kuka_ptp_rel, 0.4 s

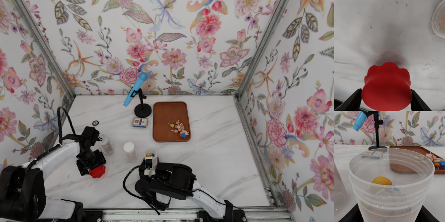R joints 72 135 43 76 71 14, 264 10 38, 100 1 -7, 1 -100 1, 64. L joints -9 81 47 -56 1 -43, 211 271 64, 0 0 -100, 56 -83 0, 69. Camera -131 -63 894, 64 -1 -76, -1 -100 0

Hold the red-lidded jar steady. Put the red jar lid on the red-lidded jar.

R: PTP_REL {A1 -0.05, A2 0.00, A3 -0.03, A4 0.11, A5 -0.15, A6 -0.02}
R: GRIP(45.3)
L: PTP_REL {A1 -13.96, A2 6.74, A3 23.73, A4 -16.38, A5 0.14, A6 -10.62}
L: GRIP(54.7)
